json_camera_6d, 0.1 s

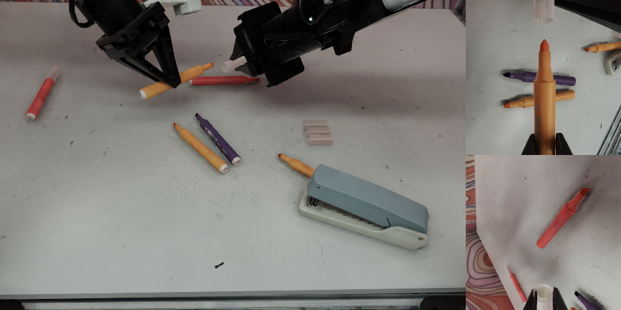R 9 -141 594, -52 8 85, 42 89 18, 14. L -87 -104 535, 53 69 50, 59 12 -80, 14. Camera 411, 3 -70 -71
{"right": {"position": [0.009, -0.141, 0.594], "rotation": [0.743, -0.448, 0.497, 0.419, 0.891, 0.178], "gripper": 0.014}, "left": {"position": [-0.087, -0.104, 0.535], "rotation": [0.611, -0.716, 0.337, 0.587, 0.123, -0.800], "gripper": 0.014}}

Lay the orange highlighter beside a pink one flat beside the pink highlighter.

{"right": {"position": [0.008, -0.151, 0.590], "rotation": [0.750, -0.451, 0.484, 0.394, 0.892, 0.222], "gripper": 0.000}, "left": {"position": [-0.087, -0.104, 0.535], "rotation": [0.611, -0.716, 0.337, 0.587, 0.123, -0.801], "gripper": 0.000}}
